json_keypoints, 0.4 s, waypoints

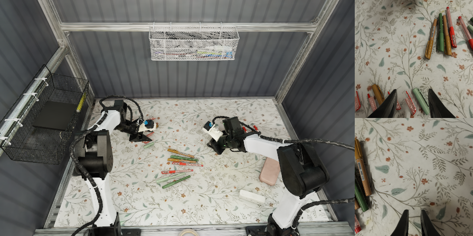R 391 -106 53, 42 48 -77, 75 -66 0, 19. L 417 187 96, 8 -72 -68, -98 8 -20, 46. Camera -134 61 877, 64 -1 -77, -2 -100 -1
{"right": {"points": [340.0, -164.5, 144.5, 376.2, -93.7, 52.6, 405.2, -119.2, 52.5]}, "left": {"points": [406.8, 274.2, 178.6, 384.7, 189.8, 89.9, 448.8, 184.8, 103.0]}}

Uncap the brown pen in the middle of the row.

{"right": {"points": [332.4, -107.4, 148.0, 349.6, -28.5, 57.3, 384.1, -44.8, 57.7]}, "left": {"points": [407.4, 273.3, 173.1, 380.2, 186.8, 87.8, 445.1, 181.0, 98.5]}}
